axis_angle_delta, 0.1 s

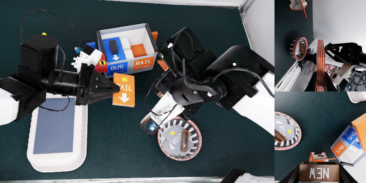R 227 -129 206, 28 15 -95, 65 70 30, 59. L 250 3 204, -5 -97 -23, 4 -23 97, 10. Camera 1 2 714, 43 -10 -90, -5 -99 9

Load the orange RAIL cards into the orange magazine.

right position: -2.9 -1.2 -3.1; rotation: 0.52 0.73 -0.44 16.0; gripper: 1.8
left position: 0.4 0.1 0.9; rotation: -0.32 -0.76 0.56 3.2; gripper: 0.0
